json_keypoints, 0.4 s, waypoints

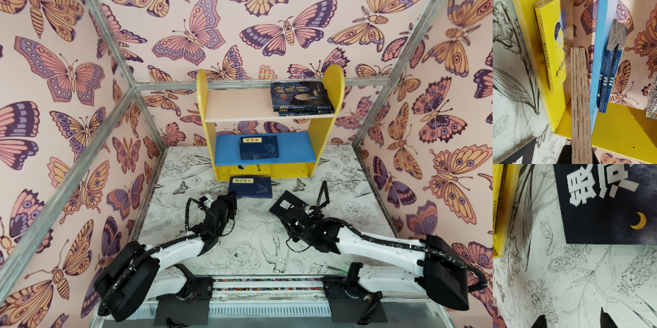R 222 -77 110, 63 29 -72, -57 -46 -68, 35. L 315 129 157, 91 -29 -29, 30 -1 95, 10. Camera -126 66 883, 64 1 -77, -1 -100 -2
{"right": {"points": [146.5, -111.3, 196.3, 237.6, -63.8, 128.3, 206.0, -89.2, 90.8]}, "left": {"points": [205.7, 163.3, 191.3, 319.9, 129.0, 171.2, 311.1, 129.2, 142.7]}}

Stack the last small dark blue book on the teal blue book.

{"right": {"points": [112.4, -152.2, 163.9, 207.7, -114.1, 95.8, 175.9, -140.2, 59.1]}, "left": {"points": [222.6, 112.6, 270.7, 338.9, 88.3, 251.2, 334.0, 88.3, 231.8]}}
